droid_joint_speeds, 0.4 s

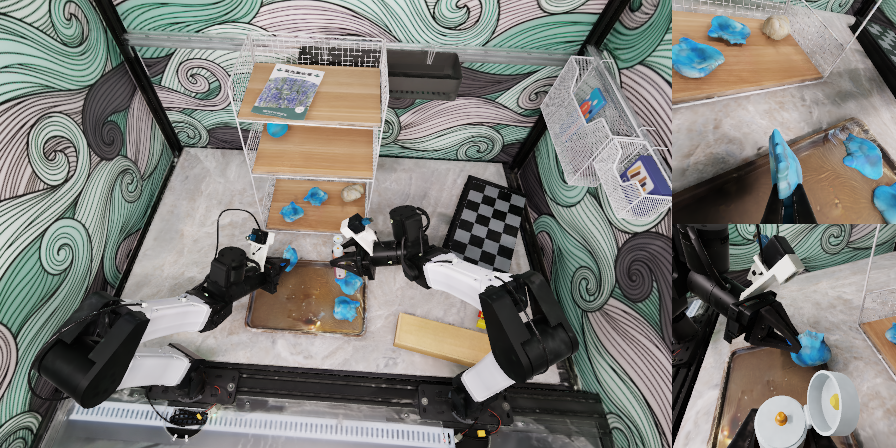R joints 28 92 46 12 -56 -17, 271 -2 158, 3 95 -32, 97 -10 -21, 27. L joints -24 75 14 33 14 -15, 286 130 86, 68 -58 -45, -46 -82 34, 5. Camera -132 -21 894, 56 3 -83, 6 -100 1

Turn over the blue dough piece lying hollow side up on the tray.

[0.00, 0.00, 0.00, 0.00, 0.00, 0.00, 1.00, 0.14, -0.04, 0.02, -0.21, 0.60, -0.66, 1.00]
